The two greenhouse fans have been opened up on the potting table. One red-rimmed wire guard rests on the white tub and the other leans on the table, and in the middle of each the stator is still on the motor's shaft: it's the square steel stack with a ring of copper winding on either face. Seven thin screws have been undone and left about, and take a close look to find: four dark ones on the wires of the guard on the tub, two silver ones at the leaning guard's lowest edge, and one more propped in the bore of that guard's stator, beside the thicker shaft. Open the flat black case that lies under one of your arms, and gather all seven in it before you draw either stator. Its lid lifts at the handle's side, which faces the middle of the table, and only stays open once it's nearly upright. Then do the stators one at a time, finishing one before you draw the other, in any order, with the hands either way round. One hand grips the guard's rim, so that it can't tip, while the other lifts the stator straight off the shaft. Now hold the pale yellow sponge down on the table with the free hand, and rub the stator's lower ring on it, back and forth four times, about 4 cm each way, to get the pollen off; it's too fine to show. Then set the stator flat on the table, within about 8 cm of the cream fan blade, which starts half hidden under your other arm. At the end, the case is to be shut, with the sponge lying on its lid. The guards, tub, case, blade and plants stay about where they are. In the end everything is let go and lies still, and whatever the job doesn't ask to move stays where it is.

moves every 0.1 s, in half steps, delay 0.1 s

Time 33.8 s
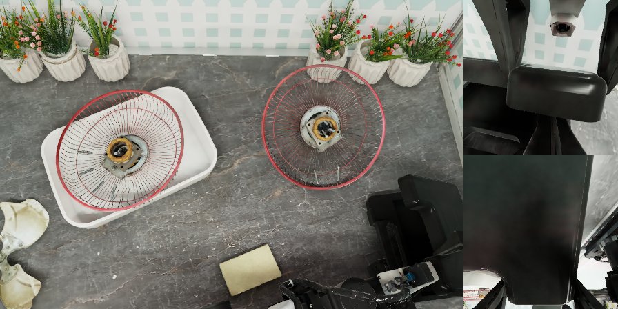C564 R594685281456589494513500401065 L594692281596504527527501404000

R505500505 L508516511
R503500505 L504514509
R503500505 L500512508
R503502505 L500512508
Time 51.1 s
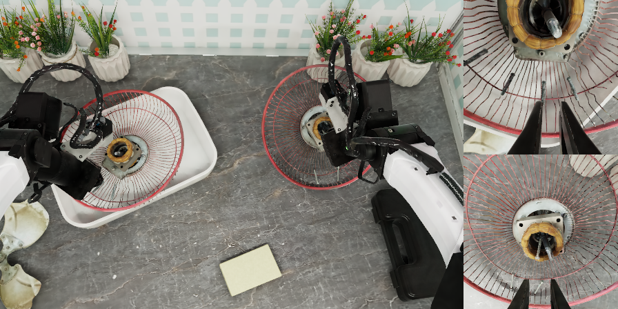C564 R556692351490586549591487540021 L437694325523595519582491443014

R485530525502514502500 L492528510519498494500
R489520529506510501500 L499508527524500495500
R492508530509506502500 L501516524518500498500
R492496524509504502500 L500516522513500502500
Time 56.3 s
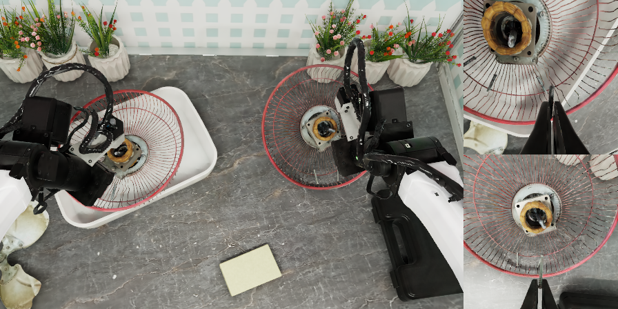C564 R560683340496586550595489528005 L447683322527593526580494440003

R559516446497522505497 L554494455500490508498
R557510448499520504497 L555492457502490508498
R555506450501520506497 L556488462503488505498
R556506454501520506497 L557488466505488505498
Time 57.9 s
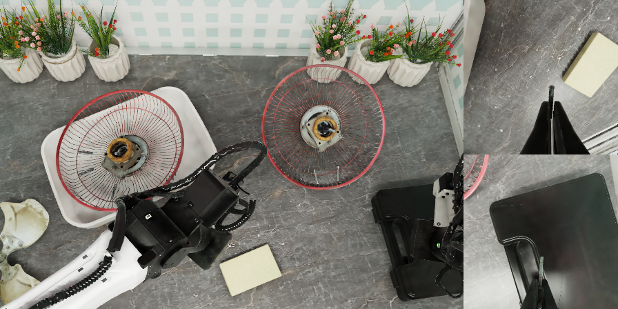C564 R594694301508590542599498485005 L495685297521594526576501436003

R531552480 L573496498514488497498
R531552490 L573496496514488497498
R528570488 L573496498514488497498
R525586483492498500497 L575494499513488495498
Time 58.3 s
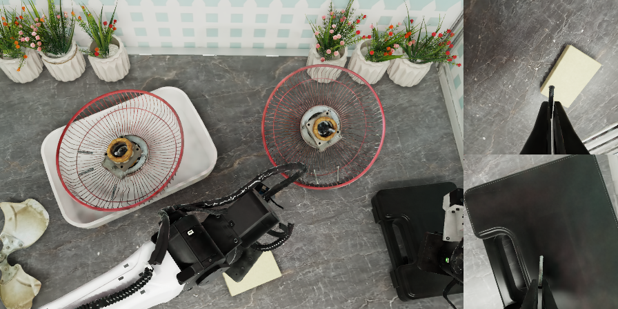C564 R599699298507589546599501484005 L507686294522593529576502436003

R522590477488500500497 L573496500513490495498
R517588474486500501497 L573498500513490495498
R500500500500500500497 L500500500500500500498
R500500500 L500500500
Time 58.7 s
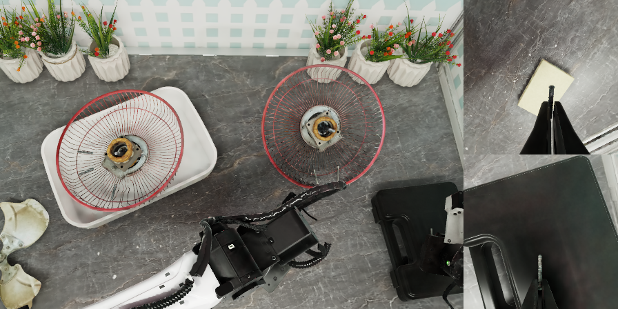C564 R601702300508586551599500485005 L519687291523592531576503435003

R495494493494500501497 L488496502
R497494496 L497488505
R497494496 L499486504
R500494500 L497488507506498499498
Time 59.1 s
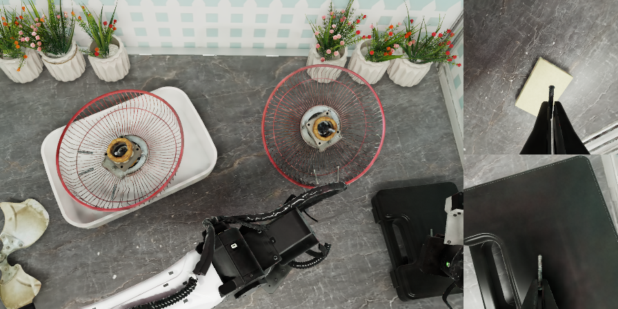C564 R601702299508586551599500485005 L519689291523593529576502435003

R502494502 L497488507506498499498
R503494504 L497488507506498499498
R503494504 L497488507506498499498
R503494504 L497488507506498499498
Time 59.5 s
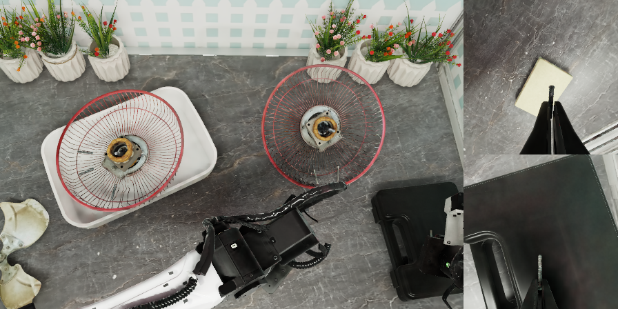C564 R601702299508586550599500485005 L519689291523593529576502435003

R503496505 L497488505
L499490504
L500490502
L500492500
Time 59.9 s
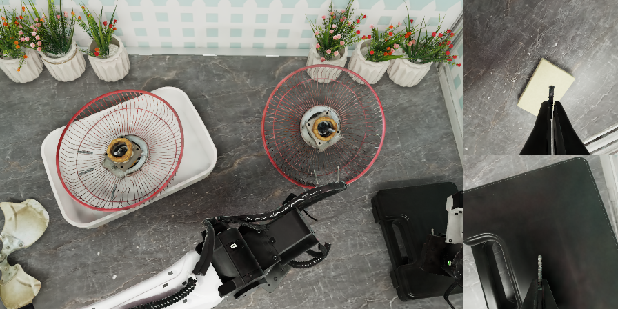C564 R601701299508586550599500484005 L518688291522593530576503435003

L500496500
hold
L500504498
L500504498
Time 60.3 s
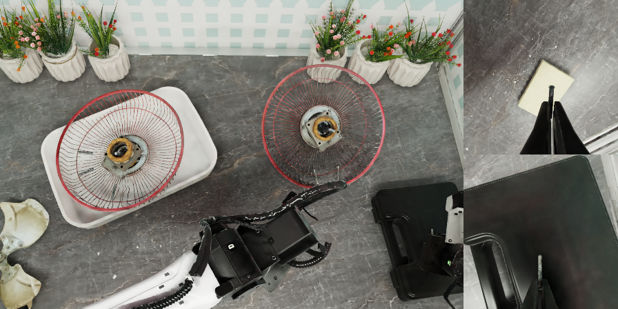C564 R601701299508587549599500484005 L519687292523592532576503435003

L500504498
R500484502 L508508509500506500498
R500468502 L518512519500510500498
R492448500500504500497 L534518536502520498498
R483436495496506501497 L550526549501528496498
R459450490493512504497 L557536560501532496498
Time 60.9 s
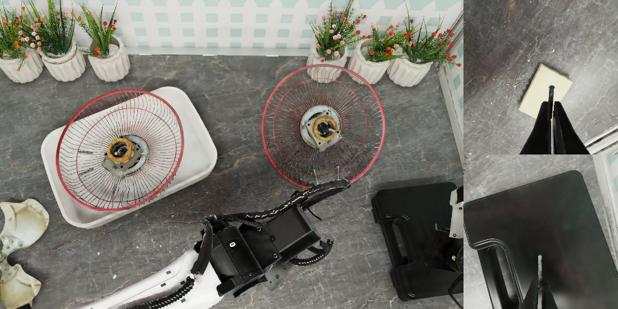C564 R601696301509586550599499484005 L521687294526591532573503431003

R442472485487520507497 L559542562501534496498
R428500477479526508497 L557548552501534496498
R429510473477534509497 L556552546501532496498
R437508478479540506497 L546558536501526496498
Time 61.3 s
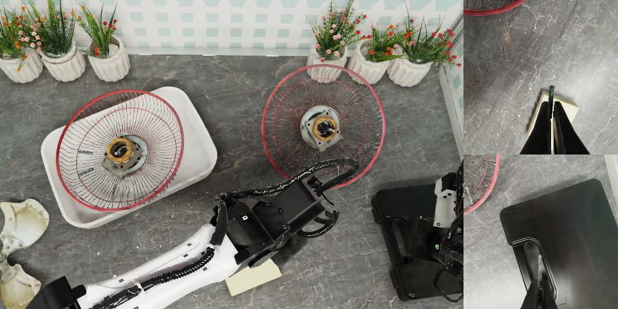C564 R590690302508588547598501482005 L528692303531590530563504422003

R441510479480542504497 L539562531499522496498
R445518480480542504497 L531564524499516496498
R447522482482542502497 L526566519499514496498
R460534483484538501497 L522570516499510496498
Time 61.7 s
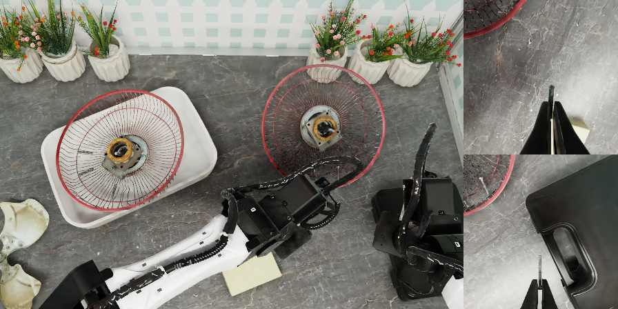C564 R576691301510592537595502470005 L532699307534590528556504417003

R471542485488534500497 L514578509498506498498
R489550486492528500497 L507582507496504501498
R498556488495522497497 L503580505494504501498
R506564489497514496497 L503560504494502501498
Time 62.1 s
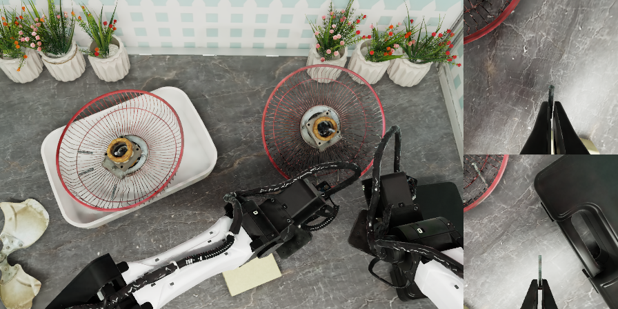C564 R570697301512595530591501458005 L534706308536589528554505416003

R510568490497508496497 L503544504
R511566494499506496497 L503534504
R510564498501504496497 L500534502
R508558498 L500536500494502501516
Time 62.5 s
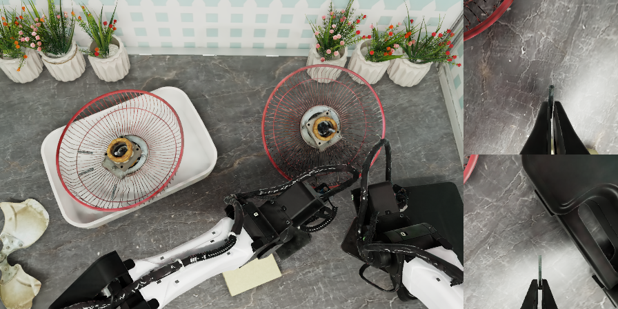C564 R569706299514595527589500455005 L534708308537589528554505416003

R508552498 L498532500494502501516
R508534498 L498520498496502501512
R509522496 L500508498
R509512494
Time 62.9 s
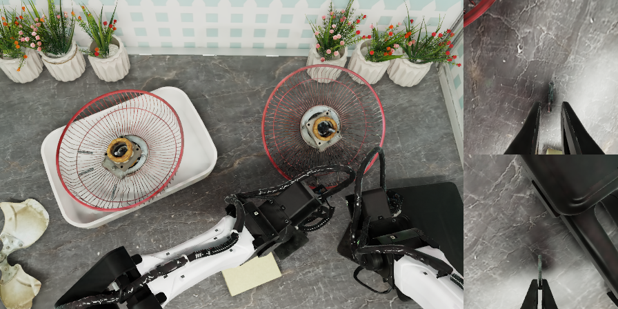C564 R569713300514595528589501454005 L534712309536590526553503415017

R510512490
R511512486497502495515
R511512484497502495515
R511510486497502495511
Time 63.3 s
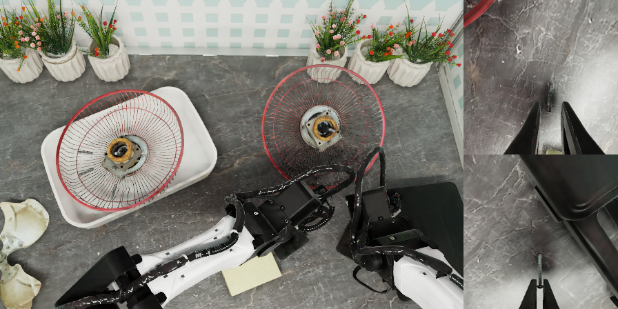C564 R569713300514595529589501454012 L534712309537589526553503415017

R507506493
R504502497
hold
R500486498
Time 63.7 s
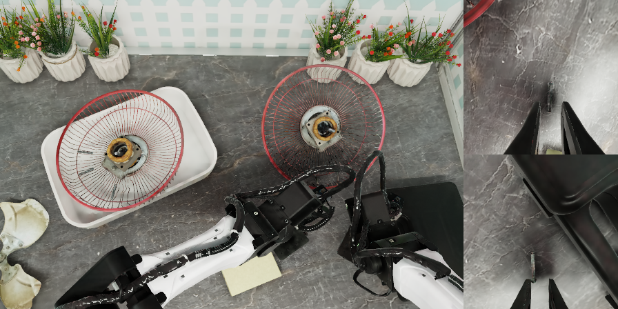C564 R571714299516595528588499453018 L534712309537589526553503415017

R500470500
R500444500
R499418506
R499406506
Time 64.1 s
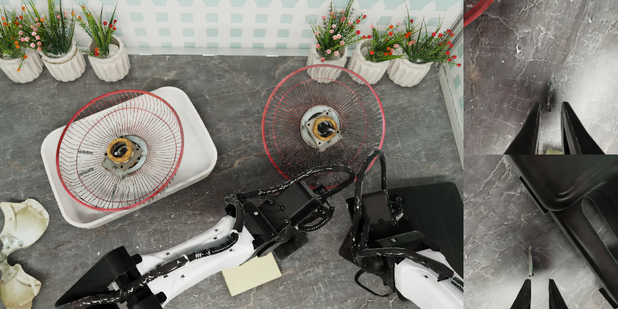C564 R571711299516595528588498453018 L534712309537590526553503415017

R502408498
R511418482492508502507
R517422474491516504507
R526442466489530506514
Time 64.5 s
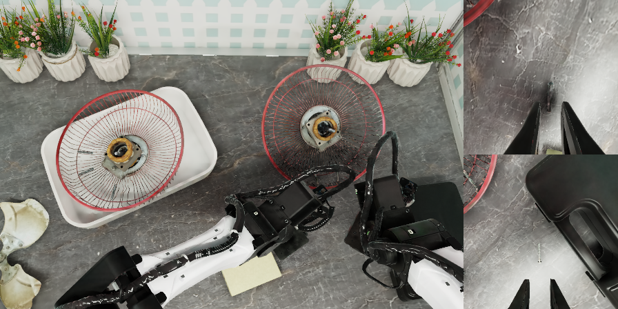C564 R570697301516594530588501452022 L534712309537590526553503415017

R535460459487540509511
R537478452488546511516 L498484500
R536484454488550513511 L498468498
R533482459493552514517 L498442498
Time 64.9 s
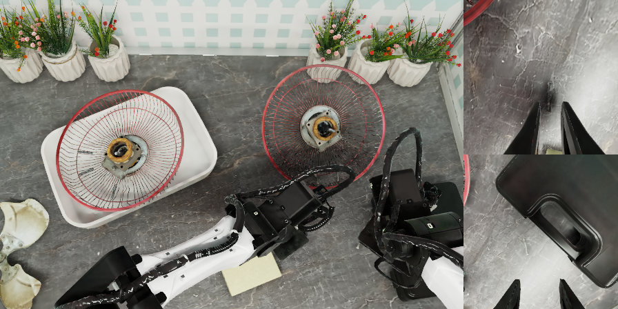C564 R575693296519596522578499437041 L534713308536590525553503415017

R529480462493552516512 L502414500
R528478464495552515516 L515388495508502488500
R528478464495552515511 L522376487513504481500
R526480464495552515516 L531388473520506469500
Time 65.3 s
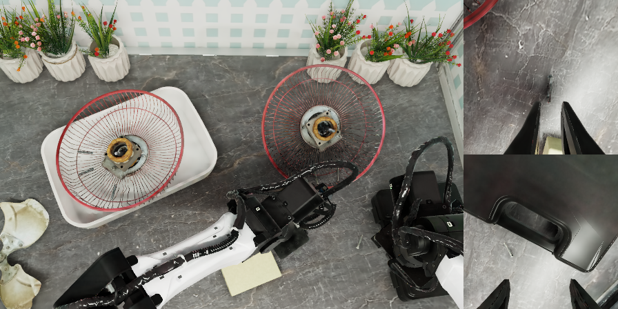C564 R581692291519597513559499419062 L533708308535591524553502415017

R525480462494552513511 L545406460525510460500
R525480462494552513516 L556432452528512454495
R525480462494552513511 L571438457530512445495
R520480467496546513512 L579430466533510438494
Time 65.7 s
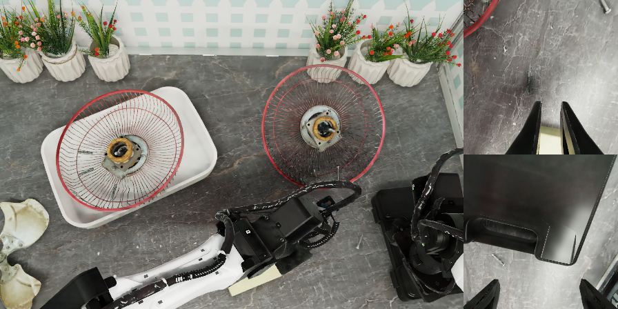C564 R586691286518598505536498407082 L536703300546584528548503412015

R515480471498540511507 L584414473535510432500
R506482480500526508500 L589400474535510428500
R500482488499516506500 L591394474534510426500
R496484493501508506500 L588392472532510424500
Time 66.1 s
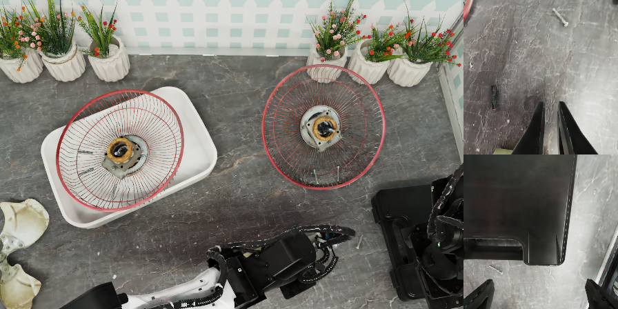C564 R589691283516599501518498402091 L543706292564570532542504409011

R495484495501506506500 L586394469532510422500
R497486495501504506500 L579406466528510425500
R497486495501502506500 L570426464523510432500
R497488496 L552436475518508446500
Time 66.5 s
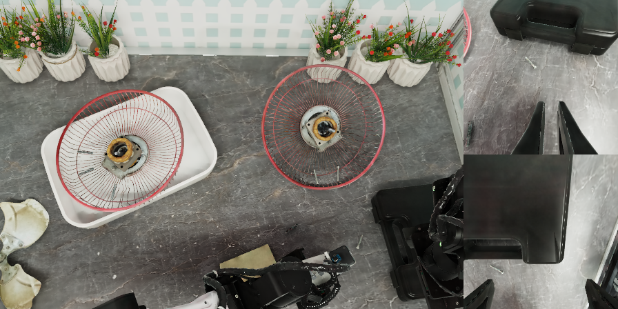C564 R589690282515599500516498401091 L554700285583545534536504407011

R497492496 L545434479515506450495
R497496496 L539430480513506453495
L536438477512506457500
L532448475511506461500
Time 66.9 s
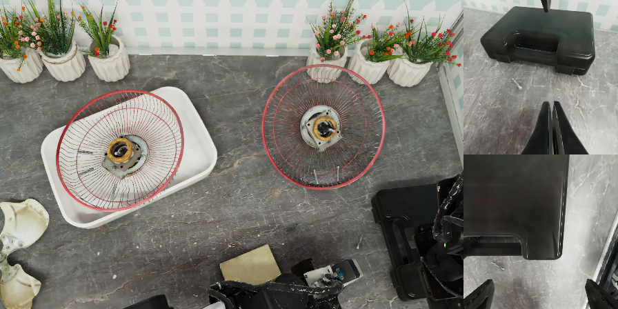C564 R589689282513599501515499401091 L559698282590527534534504406002

L525450483508504468500
L522450487506504470496
L522448487506504470500
L524450485506504470500
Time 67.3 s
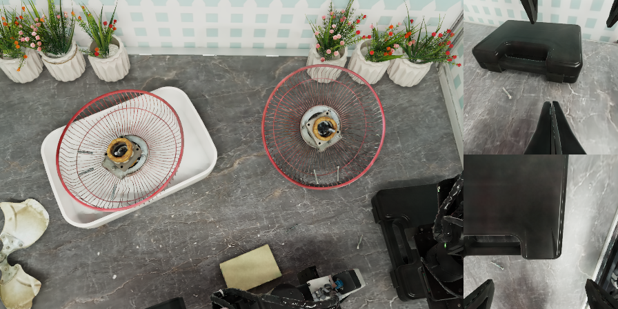C564 R588689282513599501515499401091 L562698279593518532532504405000

L525452483507506472500
L524450485505504473500
L519448492504504477500
L515450495504502479500
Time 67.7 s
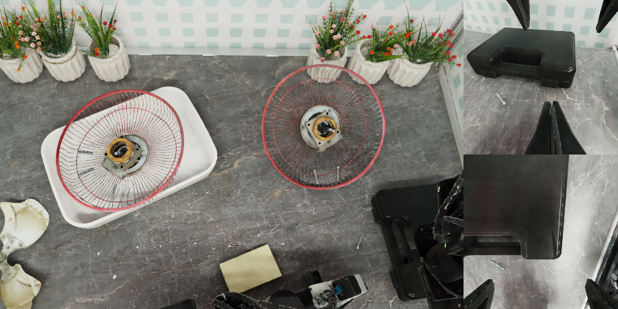C564 R588689282513599501516499401091 L564698277594512531531504405000

L514454497503502483500
L512458498501502485500
L512462498501502485500
L509468496502502487500
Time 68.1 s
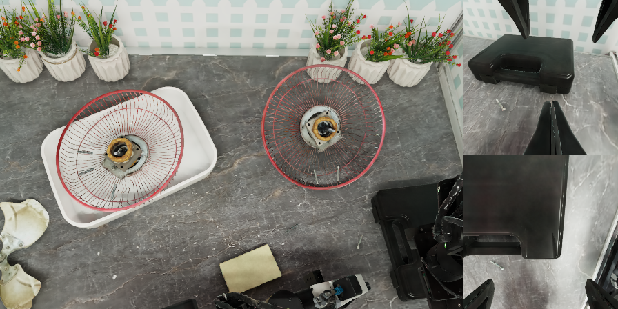C564 R588689282513599501516499401091 L564695277595508531531504405000

L507478495500502492500
L503490495
hold
hold
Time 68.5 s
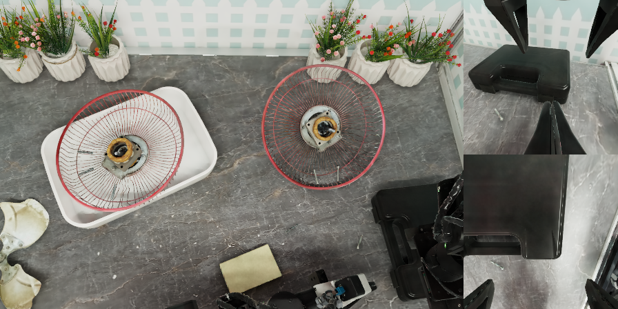C564 R588689282513599501516499401091 L566692277595503530530503405000

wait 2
R502510500
R502522500
R504536497500502498500
R503548493
R505552493
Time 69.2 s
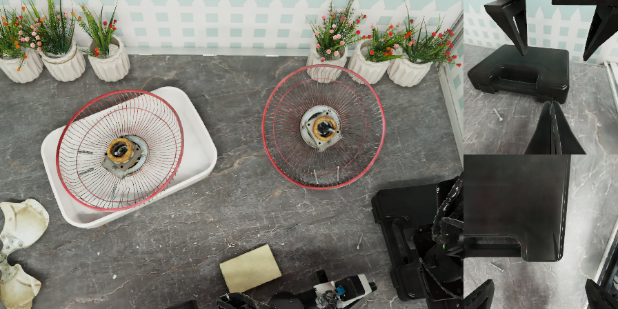C564 R589691281513599501515499401091 L566692277595503530530503405000

R505552497502502498500
R506550501
R504548501
R505546503
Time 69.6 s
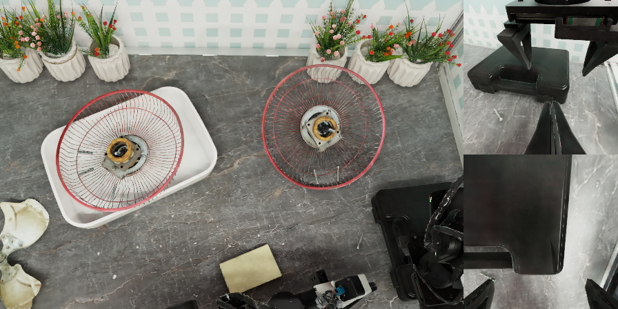C564 R589698280513599501515499401091 L566692277595503530530503405000

R504546501
R504546499
R504544497
R504534497
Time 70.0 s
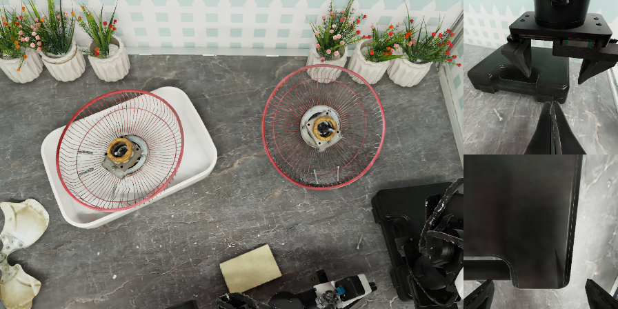C564 R589702281513599502515500401091 L566692277595503530530503405000

R501524496
R501518496
R500518492
R500518490
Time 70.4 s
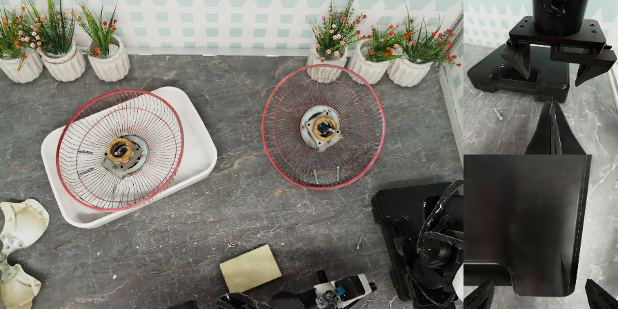C564 R589704282514599504514502401091 L566692277595504530530503405000

R500518488
R500514490496502499464
R501508494498502498464
R502504498500500498480
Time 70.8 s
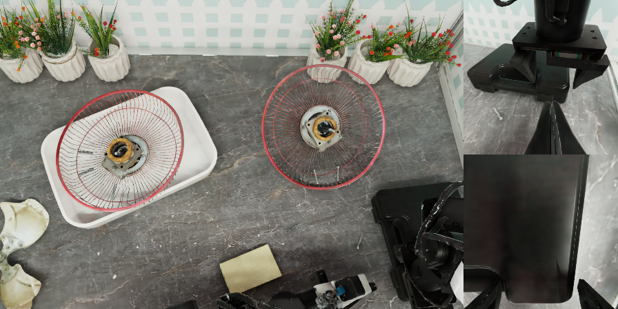C564 R589706281514599502514500401070 L566692277595504530530503405000

R502502498500502500492
R502502498500502500492
R502502498500500500492
R502490498498500509490
R502476498498500519490
R504454499494500534490
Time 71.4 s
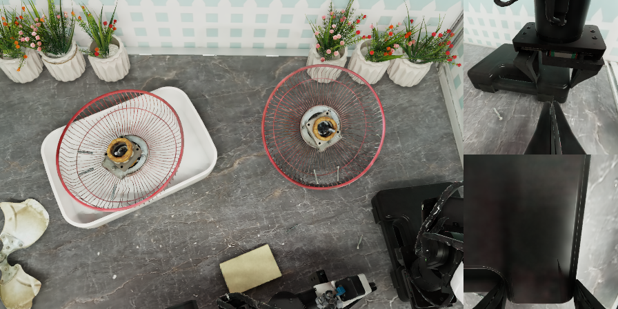C564 R590706281513599502514500401065 L566692277595504530530503405000

R502436502495500546490
R500426502494496554490
R498424500495492558490
R500424502496490560490 L515500503
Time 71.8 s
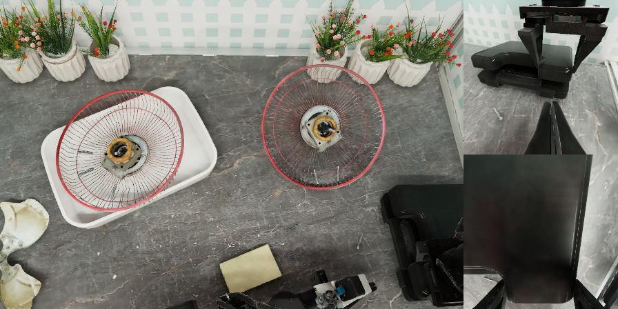C564 R594698281494600499509499400065 L566692277595504530530503405000

R502424502496490562490 L530500508
R500432500499490557490 L553502512
R495440497500490551490 L564518514
R484456493499490537490 L570540513496502509500
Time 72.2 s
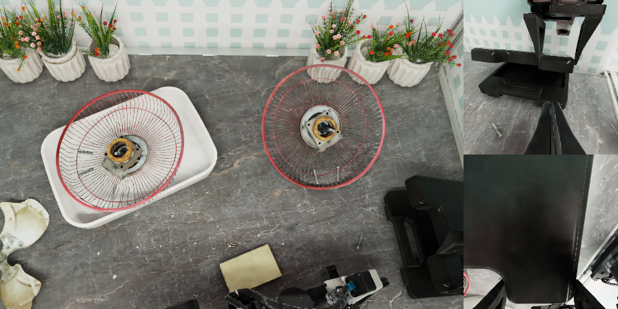C564 R599690283470595496510499400065 L571686279595499530530503405000

R476466492499492527490 L569552509494502513500
R472474493500494520490 L571550508494502513500
R472476493500494518490 L567548507494502511500
R474476493499496516490 L547548503494502511500
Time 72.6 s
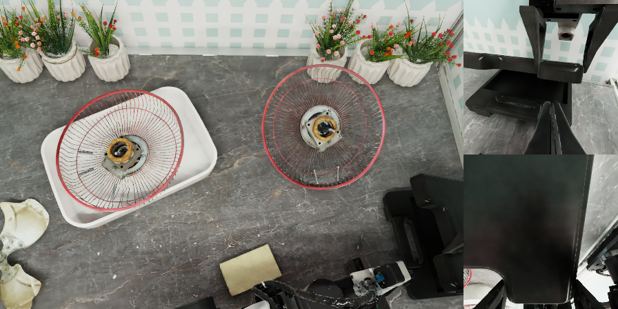C564 R600688283463593496511500401065 L582687281596499529529503404000

R475476495501496516490 L539550502494502511500
R478478494500498512490 L537550501494502511500
R483484497502498508490 L539544500494502509500
R492490502 L535542499494502509500
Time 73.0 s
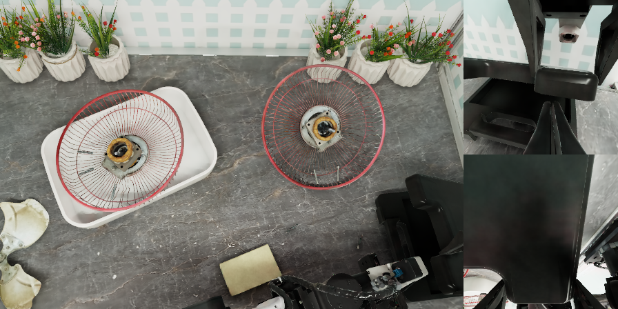C564 R598686281458591494513500401065 L589688283596501529529503404000

R499494504 L524542495496502509500
R499496504 L521536494495502507500
R501498504 L519534494497502505500
R503500504 L522534496497502505500
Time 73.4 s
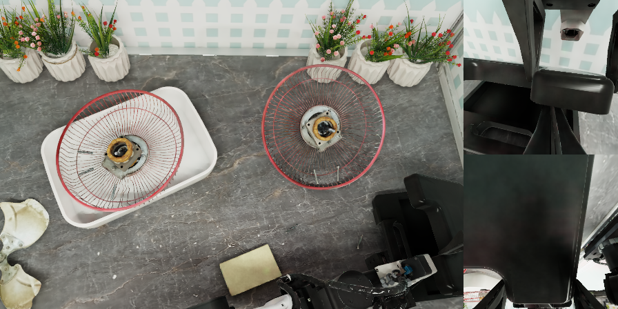C564 R597685281457590494513500401065 L592690284596503529529502404000

R503500504 L524530495
R503500504 L524528495
R503500504 L519526494
L513522493
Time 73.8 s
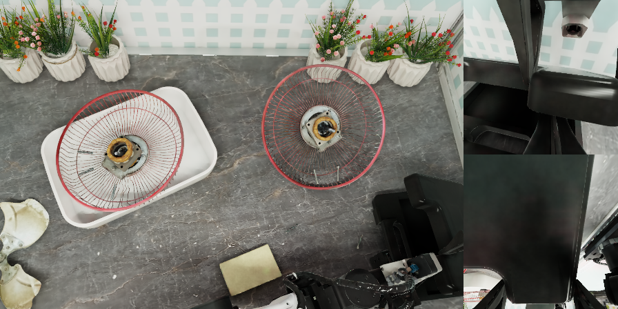C564 R597685281457590494513500401065 L595691285596504529529502404000

L509520492
L506518491
L506518491
L504516491
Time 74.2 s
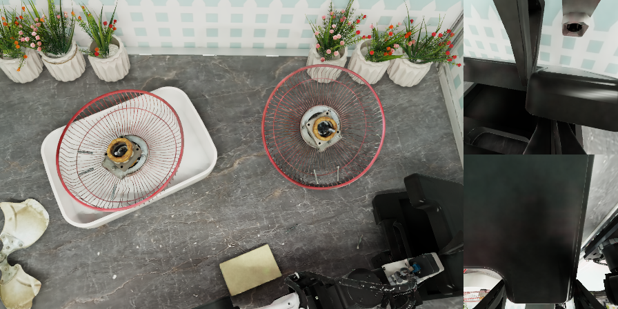C564 R597685281457590494513500401065 L596692285596505529529502404000

L503514495
L500508500
hold
L498496502
